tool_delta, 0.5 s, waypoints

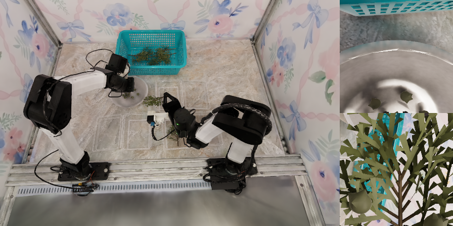R -11 702 447, -37 8 93, -23 -97 0, 7. L -196 790 553, 18 88 43, 98 -15 -11, 13. Camera 838, 0 89 46, 100 0 0

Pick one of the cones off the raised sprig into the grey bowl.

R500500500501499501493 L500500500500500500511
